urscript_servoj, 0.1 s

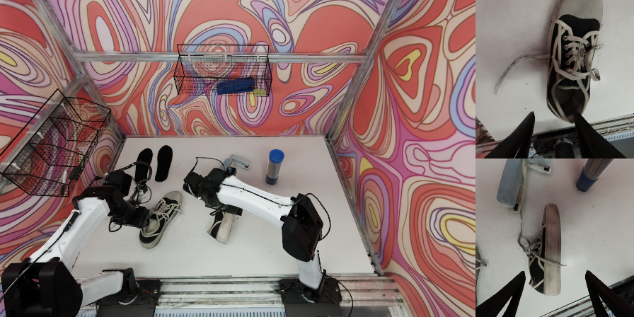R joints 57 110 99 -77 26 75, 257 -32 157, 37 -22 -90, -31 -94 10, 82. L joints 1 70 50 -63 3 11, 211 297 106, 12 -7 -99, -18 -98 4, 55. Camera -118 -57 873, 63 -1 -78, -1 -100 0
servoj([0.9988, 1.9247, 1.7271, -1.3514, 0.4489, 1.3011]) # right
rq_move(29) # right
servoj([0.0117, 1.2230, 0.8773, -1.1010, 0.0572, 0.1934]) # left
rq_move(105) # left

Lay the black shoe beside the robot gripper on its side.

rq_move(31) # right
servoj([-0.0234, 1.3804, 0.8897, -1.0277, 0.0121, 0.1554]) # left
rq_move(102) # left
